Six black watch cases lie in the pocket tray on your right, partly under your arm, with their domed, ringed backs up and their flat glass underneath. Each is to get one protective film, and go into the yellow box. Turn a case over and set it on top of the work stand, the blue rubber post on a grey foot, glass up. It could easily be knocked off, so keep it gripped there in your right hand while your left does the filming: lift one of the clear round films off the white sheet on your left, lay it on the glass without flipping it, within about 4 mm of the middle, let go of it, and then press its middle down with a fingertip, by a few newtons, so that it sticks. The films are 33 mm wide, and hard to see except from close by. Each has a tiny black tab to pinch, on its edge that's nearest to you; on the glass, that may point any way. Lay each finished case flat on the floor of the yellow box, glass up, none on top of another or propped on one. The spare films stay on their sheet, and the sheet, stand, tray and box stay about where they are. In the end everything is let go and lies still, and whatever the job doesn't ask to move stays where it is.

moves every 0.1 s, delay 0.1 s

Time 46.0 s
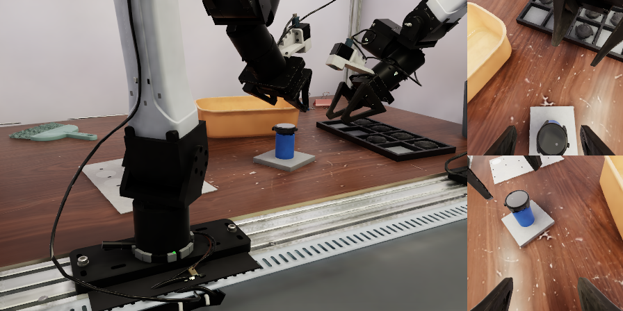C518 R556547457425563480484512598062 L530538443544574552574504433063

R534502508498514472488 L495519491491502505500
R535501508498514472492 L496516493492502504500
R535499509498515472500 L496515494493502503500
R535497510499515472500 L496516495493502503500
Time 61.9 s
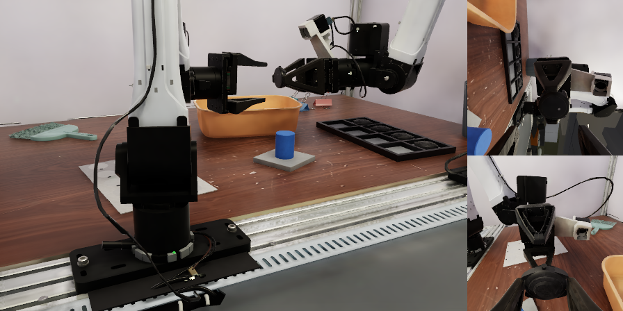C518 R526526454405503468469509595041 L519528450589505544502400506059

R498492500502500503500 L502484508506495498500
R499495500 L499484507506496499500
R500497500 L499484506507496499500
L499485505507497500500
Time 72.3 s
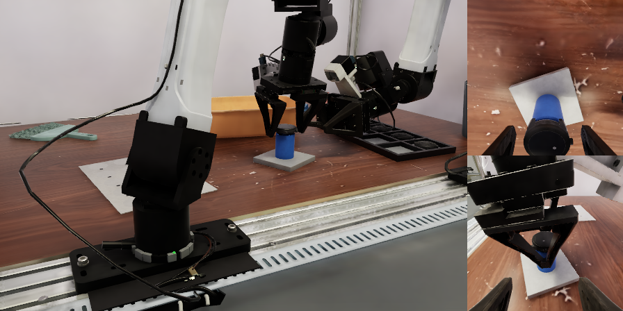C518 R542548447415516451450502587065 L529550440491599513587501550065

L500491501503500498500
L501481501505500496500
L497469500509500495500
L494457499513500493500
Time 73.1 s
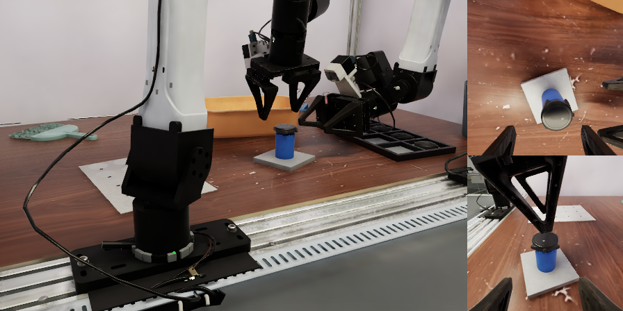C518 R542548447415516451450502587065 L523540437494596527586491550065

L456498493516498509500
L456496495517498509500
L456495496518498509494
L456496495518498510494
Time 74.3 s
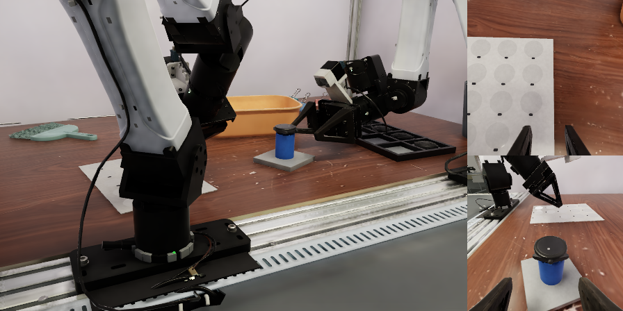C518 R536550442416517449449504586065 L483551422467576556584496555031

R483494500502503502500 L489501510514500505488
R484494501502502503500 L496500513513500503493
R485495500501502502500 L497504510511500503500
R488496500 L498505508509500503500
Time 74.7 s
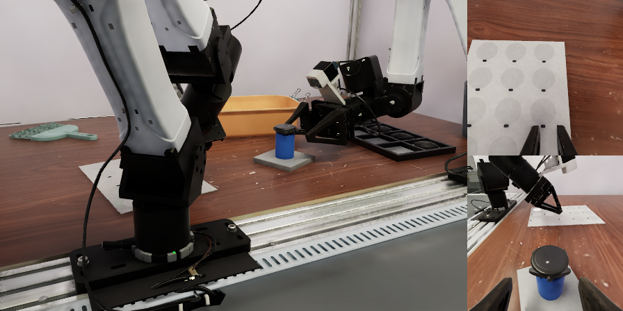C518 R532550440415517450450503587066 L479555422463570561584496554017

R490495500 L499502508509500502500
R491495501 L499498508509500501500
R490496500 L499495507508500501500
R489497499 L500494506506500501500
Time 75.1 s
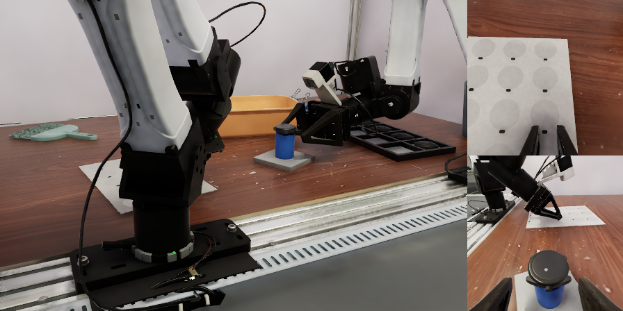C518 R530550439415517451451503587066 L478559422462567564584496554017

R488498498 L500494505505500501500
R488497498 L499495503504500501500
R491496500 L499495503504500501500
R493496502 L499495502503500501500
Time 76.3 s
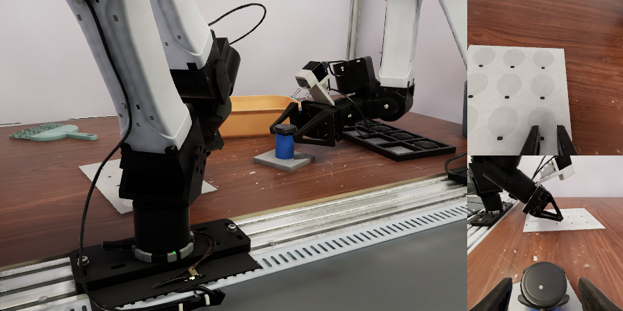C518 R527550438414517452451502587066 L478557424461563567584494554017

hold
R500500500500500500494 L500503499
R500500500500500500494 L500504498498500500500
R500500500500500500488 L500506498497500501500
R500500500500500500488 L500506498496500501500
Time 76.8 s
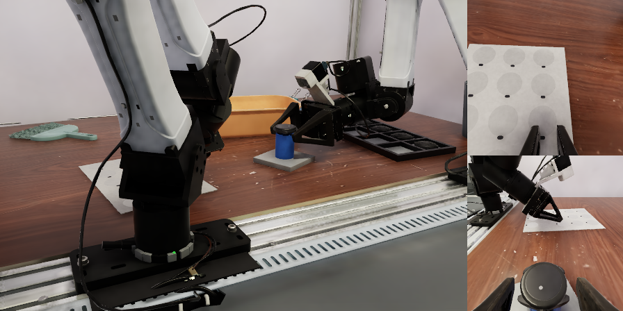C518 R527550438414517452451502587059 L478557423461564567584494554017

R500500500500500500488 L500507498496500501500
R500500500500500500488 L499505498497500501500
R500500500500500500488 L499505498497500501500
R500500500500500500488 L500505498497500501500
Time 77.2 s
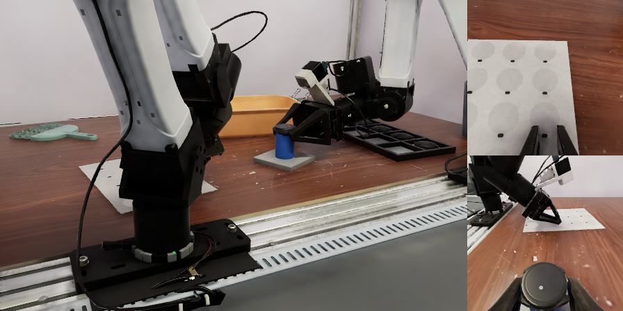C518 R527550438414517452451502587042 L478559422461565565584497554017

R500500500500500500488 L499505498497500501500
R500500500500500500494 L499505498497500501500
R500500500500500500494 L499505498497500501500
R500500500500500500494 L499506498497500501500
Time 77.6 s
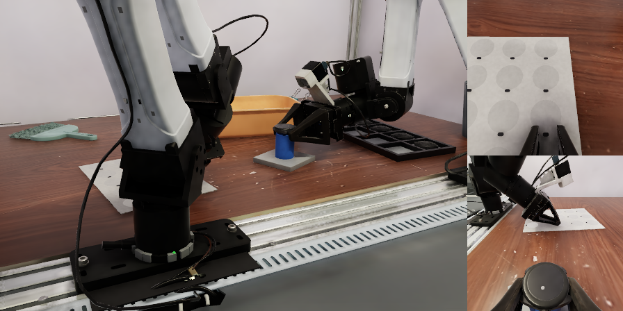C518 R527550438414517452451502587040 L478561422461567563584498554017

R500500500500500500504 L499504498
L499502499
hold
hold
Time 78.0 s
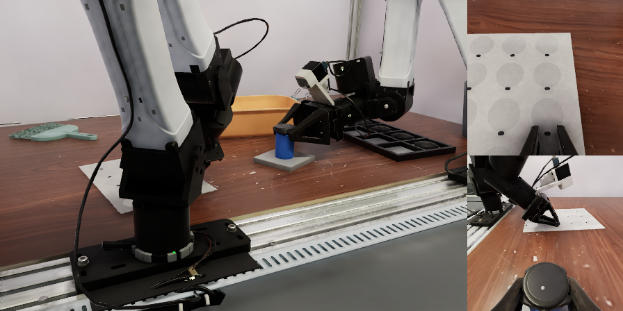C518 R527550438414517452451502587040 L478561422460567562584500554017

R500501500500500500506 L500501500499500500495
R500502500 L501500500500500500495
L500500500500500500494
L501500500500500500495
L501500500500500500495
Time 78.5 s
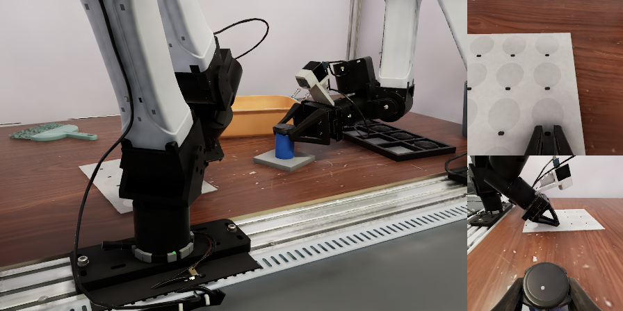C518 R527550438414516452451502587040 L477561422460567562584500554009

L501500500500500500495
L500500500500500500495
L500500500500500500495
L500498500500500500495
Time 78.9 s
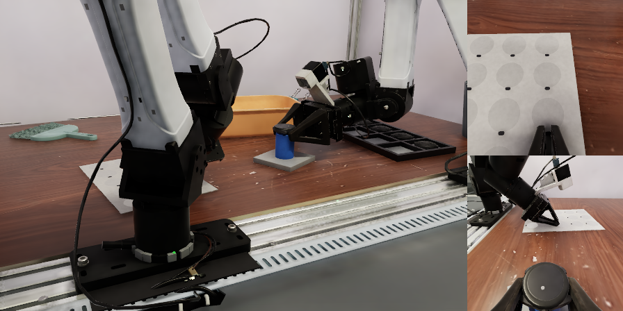C518 R527550438414516452451501587040 L478561422460567562584500553006

L499495501500500500506
L499493501
L499491502
L500489503
L500488504
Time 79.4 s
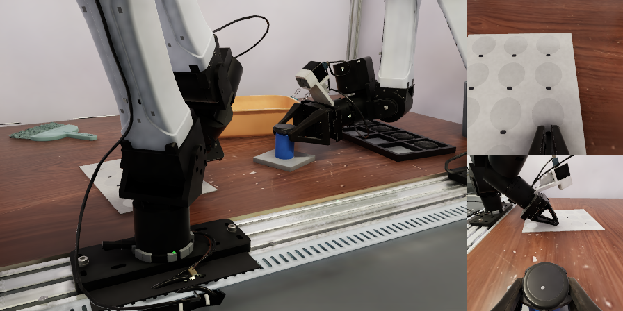C518 R527550438414516452451501587040 L478561421460568562585501553006

L500489504
L500491504
L501484506505500498500
L502475509510500496500
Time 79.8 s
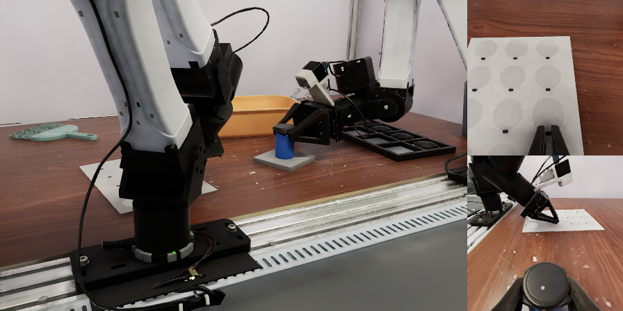C518 R527550438414516452451501587040 L478559421460567562585501553006

L509464513514504495500
L515459514514509495500
L524466511508516498500
L533473508502522500500
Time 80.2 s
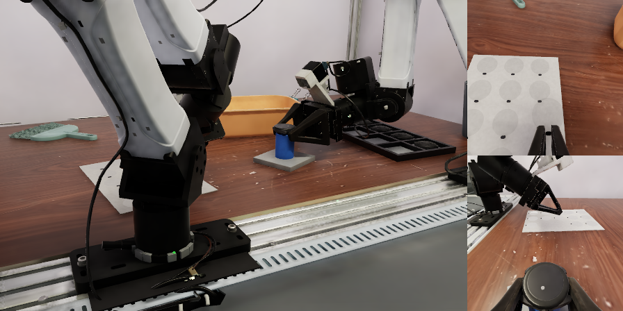C518 R527550438414516452451501587040 L479550424465560572586490550006

L538480505498527502500
L539483504496528503500
L539482503496529503500
L541481503497529503500
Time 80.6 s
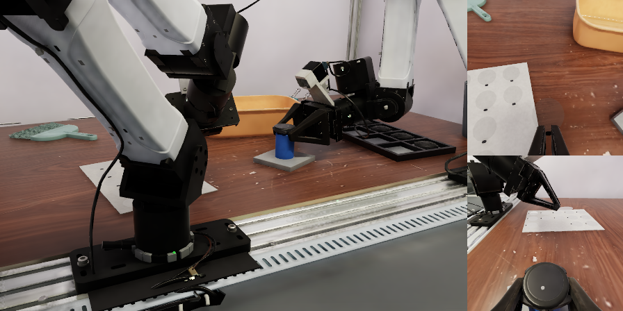C518 R527550438414516452451501587040 L489545425481559578595492529006

L542480503497530503500
L542480502498530503500
L542479502498530503500
L542480502498531503500
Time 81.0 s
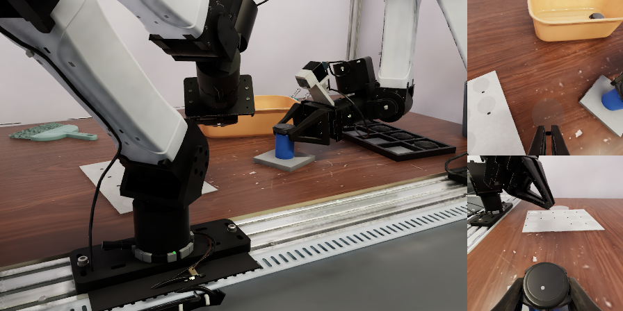C518 R527550438414516452451501587040 L500540426500562579600497503006

L543480502497531503500
L543479501498531502500
L544482506499531501500
L543486512499532501500
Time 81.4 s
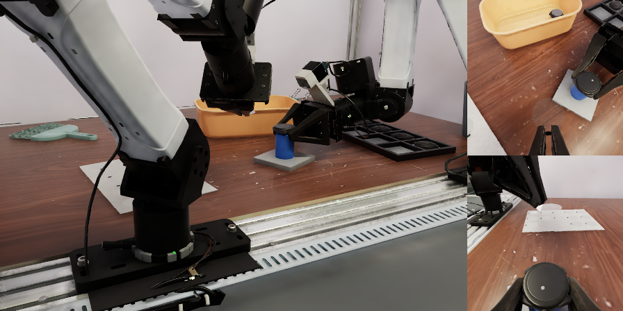C518 R527550438414516452451501587040 L510536427518565574597500477006

L539489519501530500500
L535489524503526498500
L530486525505522496500
L525483521506518495500
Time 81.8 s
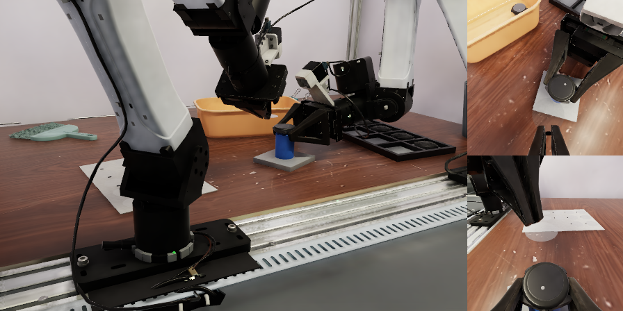C518 R527550438414516452451501587040 L519539431532571563589502454006

L520485516507514494500
L515489512507510494500
L512493510506508495500
L510497508505506496500
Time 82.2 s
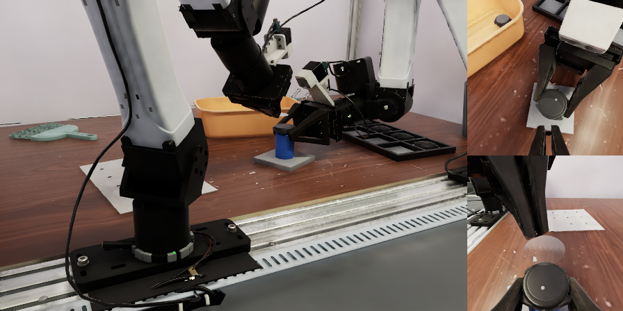C518 R527550438414516452451501587040 L523539435540569561583501444006

L508500506504505496500
L507502505503504496500
L506503505503504496500
L506501505503504497500
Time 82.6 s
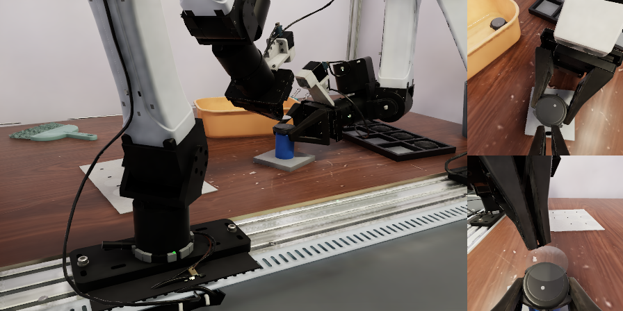C518 R527550438414516452451501587040 L525541436542568560582501442006

L505498504503504497500
L505495503503503497500
L504494503502503496500
L504495502502503497500
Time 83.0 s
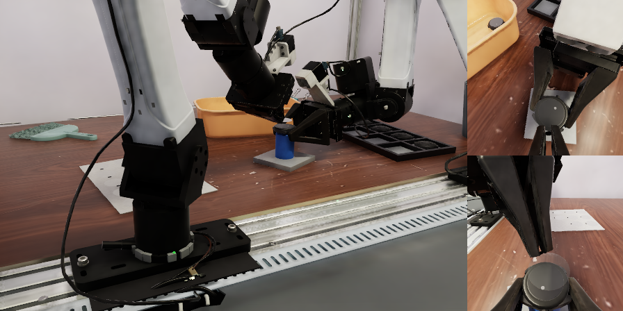C518 R527550438414516452451501587040 L525542437542567561581502441006

L504495502502503497500
L504495502502503497500
L503496501501502497500
L502498501
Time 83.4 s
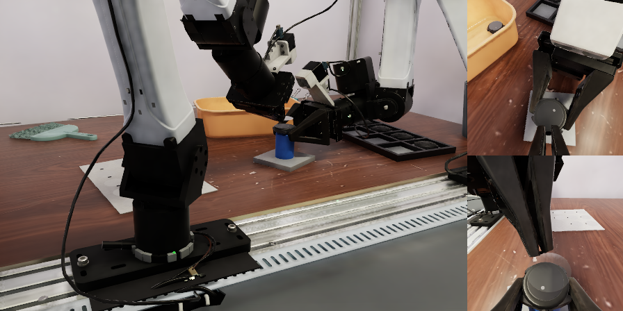C518 R527550438414516452451501587040 L525541437544566561580501440006

hold
hold
hold
hold
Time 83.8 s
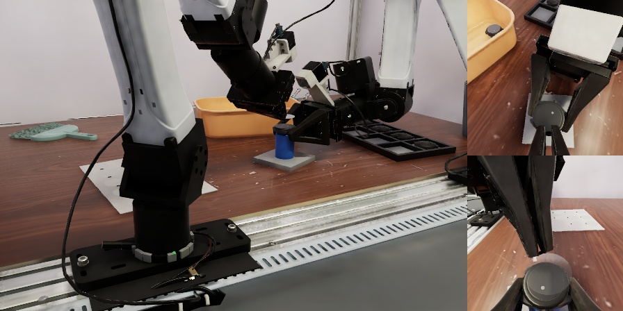C518 R527550438414516452451501587040 L526541437546565560579500439006

hold
L499503500
L499506499498499501500
L500508499
L500508499497499502500
L500509499497499502500
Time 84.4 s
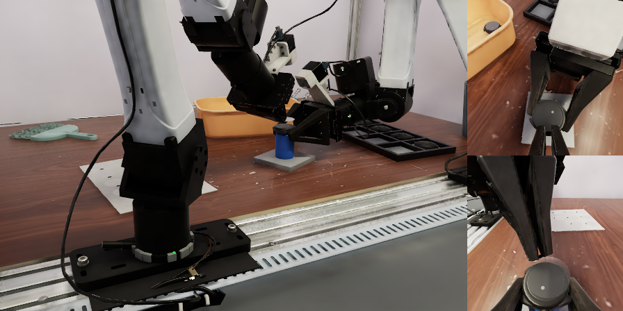C518 R527550438414516452451501587040 L526542437546566559579500439006

L500506500
L500503500
hold
hold
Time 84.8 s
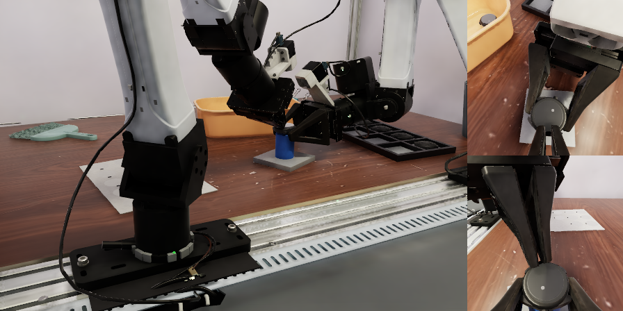C518 R527550438414516452451501587040 L526544437545568558579499439006

hold
L500499500500499501514
L499499501500499500512
L500499500500500500507
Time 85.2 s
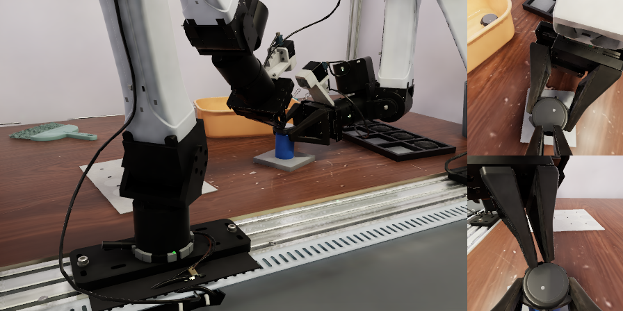C518 R527550438414516452451501587040 L526544437544568558580500440014

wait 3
L500497500
L500495500501500500500
L500492501
L501490502503500499500
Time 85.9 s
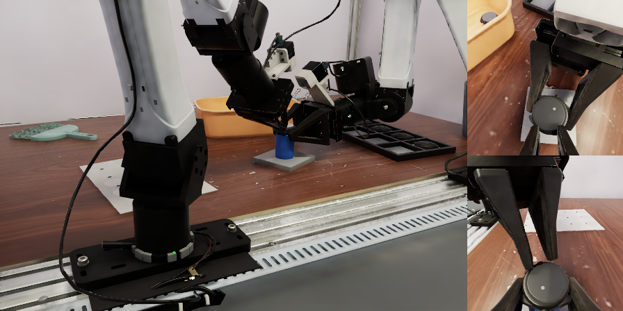C518 R527550438414516452451501587040 L525545437544569558580500440018

L501489502503500499500
L501489503503500498500
L502491503503500499500
L502492502
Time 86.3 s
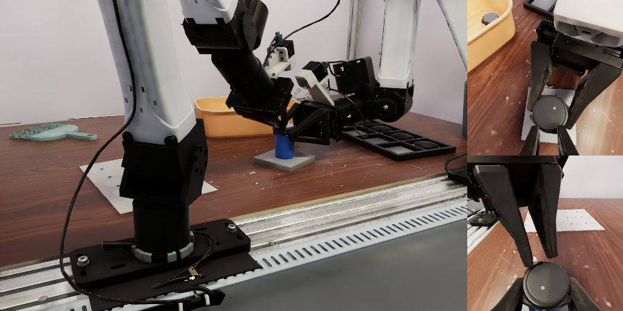C518 R527550438414516452451501587040 L525544437544568558580500440018

L501492502
L501492502
L501494502
L501497502
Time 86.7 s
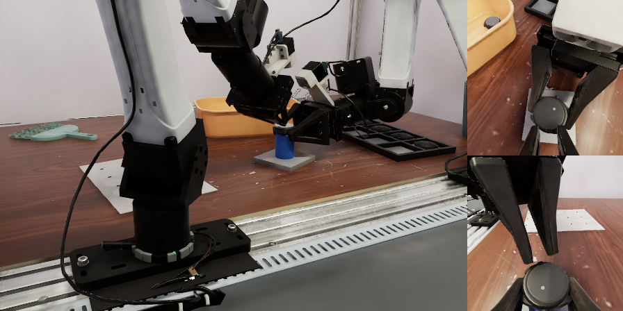C518 R526550438414516452451501587040 L525543437544567559580500440018

L501498501
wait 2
L505492506504500497500
L509484512508500495500
L513476517512500493494
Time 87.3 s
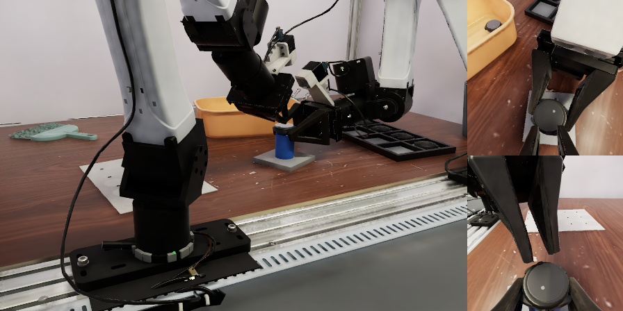C518 R526550438414516451451501587040 L526542438545566560580501440018

L515473520514500491494
L512485516509500494491
L507499511503499497493
L504512506498500500495
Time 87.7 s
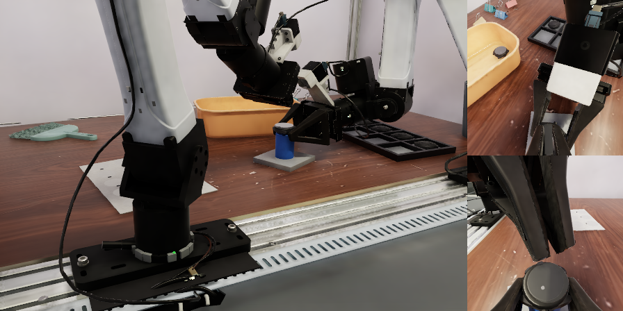C518 R526550438414516451451502587040 L529536442549556567580502440006

L501518503496500501500
L501520502495500501500
L500519502496499501500
L500515502497499501500
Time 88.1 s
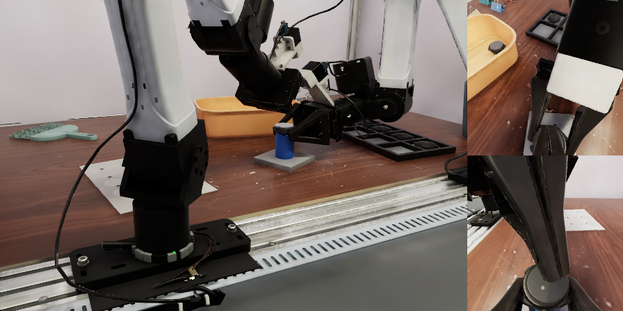C518 R526550438414516451451502587040 L530540443548559565580501440000

L500510501
L500507501
L500506500
L500506500
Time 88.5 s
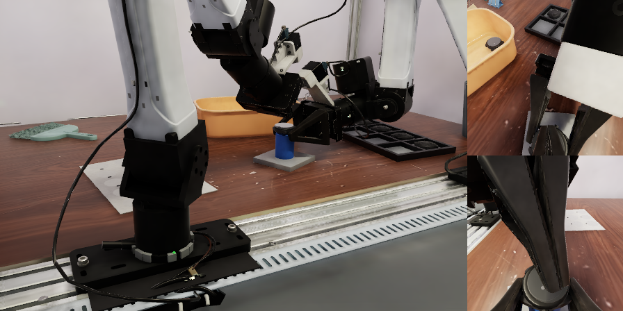C518 R526550438414516451451502587040 L530541443548560564580501440000

L500506500
L500506500
L499507498497500501500
L498508496496500501500
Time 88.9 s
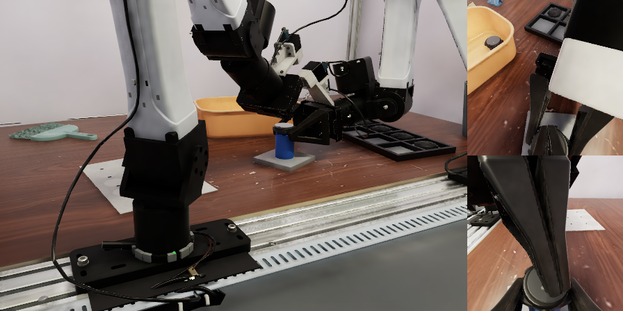C518 R526550438414516451451502587040 L530542443548561564580500440000

L497509494496500502500
L496510493495500502500
L495512491494500503500
L495514490493500503500
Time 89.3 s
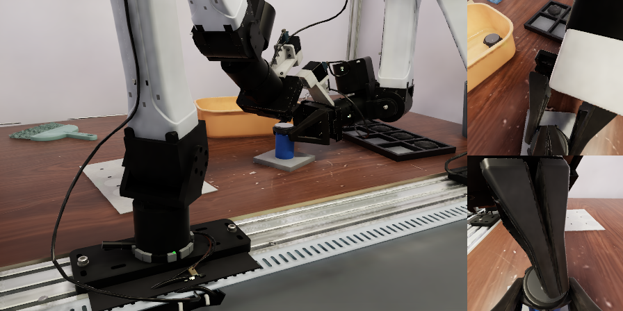C518 R526550438414516451451502587040 L530543443547561563580500440000

L495512491494500503500
L496510493495500502500
L496509494496500502500
L497508494496500502500
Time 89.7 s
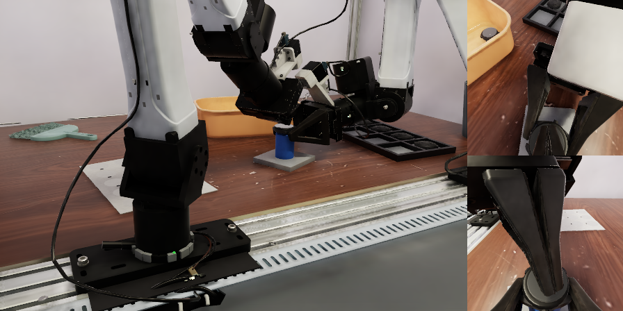C518 R526550438414516451451502587040 L530544442547563562580499440000

L496508494496500502500
L496508495496500502500
L497508495496500502500
L497507495496500502500
L497507495496500502500
L497507495497500502500
L498507495497500501500
L498506495
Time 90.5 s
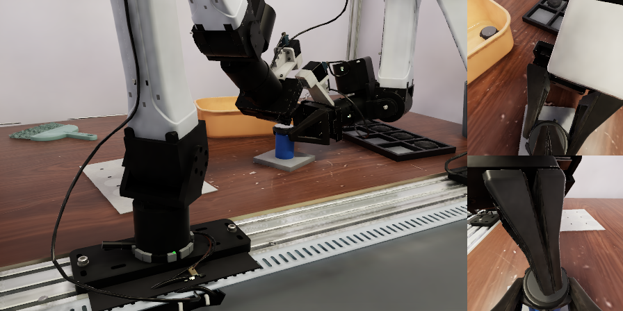C518 R526550438414516451451502587040 L530544442547564561580499440000

L498506496
L498506496
L499506496
L499505496
L499505496
L498505496
L498505496
L499505496
R501501500500500500504 L501499501501500499500
L503492505505500498500
L505485510508500496500
L507479514511500495500
R501501500500500500527 L506480514510500495500
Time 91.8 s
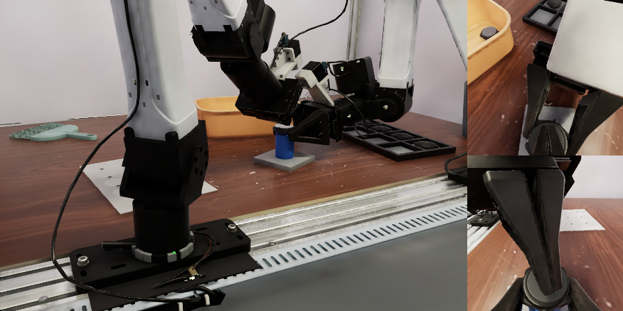C518 R526550438414516451451502587040 L530544442547563562580499440000

R501501500500500500527 L506480514510500496500
R500498500501500501518 L506480513510500496500
R497488502504499505500 L506481513509500496500
R496486502505499507500 L506481513509500496500
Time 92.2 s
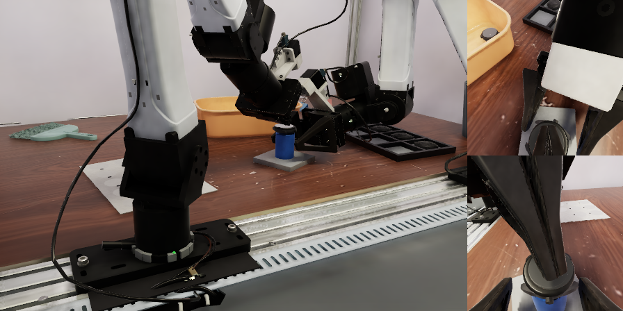C518 R528554438415520451452508587065 L530544442547563562580500440000

R496486502504499506500 L505481513509500496500
R509484509504499506500 L506481513509500496540
R521484516504499506500 L505481513509500496540
R533486521504499503500 L505482512508500496540
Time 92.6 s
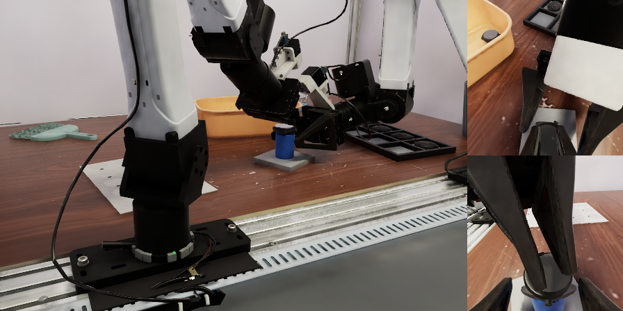C518 R528551439414518452452504588065 L530544442547562563580500440028

R540494520502498498500 L504483510507500497525
R536498512500496496500 L504486508506500498516
R535503513501495489500 L503490505502497498500
R534509516501496482500 L501492503499493499500
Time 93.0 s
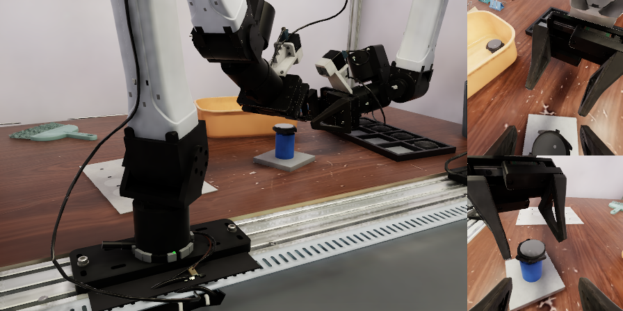C518 R538546450412519457456497590065 L531542444548558565580501440063

R529508513501496482500 L500493502498492499500
R535509516501497478500 L499494501496489499500
R541510519502499473500 L497495500494486500500
R538509513501499476500 L496496500494488500500
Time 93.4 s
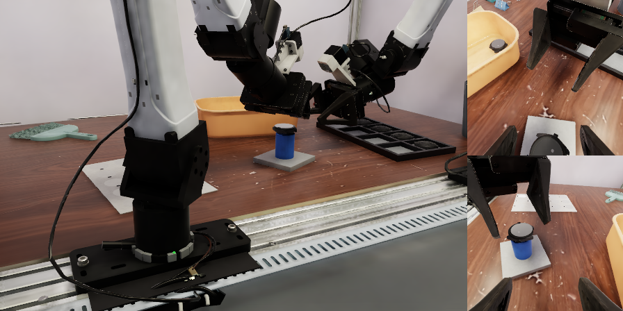C518 R542546459414531459455495589065 L532541444545559567584499445063

R540507514502499474500 L495495499494486500500
R541507513503499473500 L493496498493484500500
R534506505501498478500 L495496497494486500500
R533506508501499478500 L494496498493485500500
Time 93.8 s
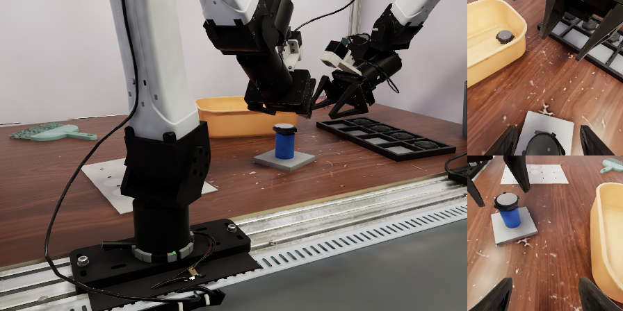C518 R551546469422552466457495590065 L532541444537563569589496455063

R534506512501499477500 L492496498492484500500
R528503513501500480500 L493496498493486501500
R530504517501501479494 L493498497493485501500
R532508516500501477494 L492502495491484502500
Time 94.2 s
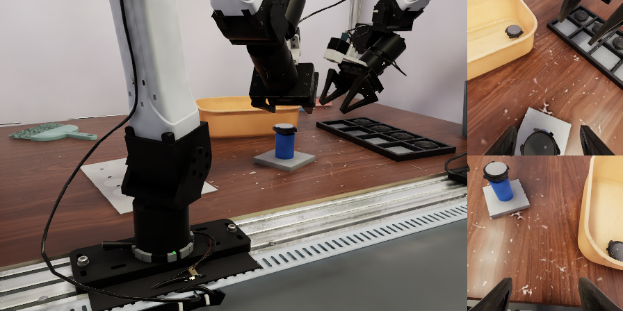C518 R558545477432568473458494590065 L532539444530565569594493466063

R528508512498501480488 L492503495492486502500
R530507516500502479488 L491504495491485502500
R532507517501502478489 L490505495491484502500
R528507514500502481495 L491505495492486503500
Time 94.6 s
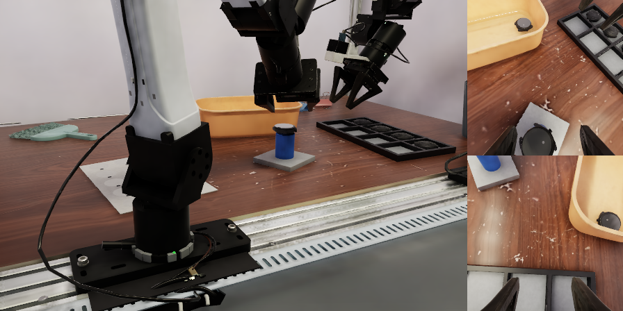C518 R565545485444580480459495591050 L531539444522569569597491478063

R530506518500502480500 L491504495491485503500
R532506519501502478500 L490504494491484503500
R528506515500502481500 L491503494492486503500
R530506517501502480500 L490504493491485503500
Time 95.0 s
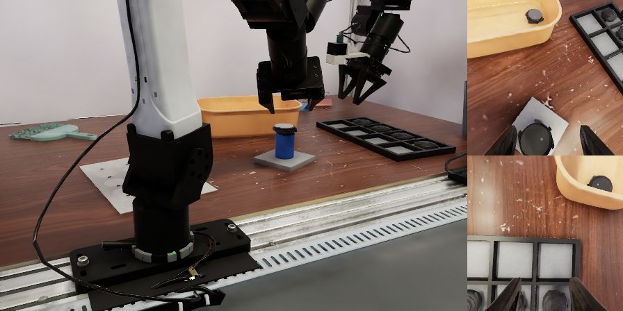C518 R571545495458590488461494592047 L531539444515573566599489490063

R533506519501503478500 L489505492490484503500
R528506516500502481500 L490504493492486503500
R526515512501503479500 L490503492491485504500
R524524506502503477500 L489504491490484504500
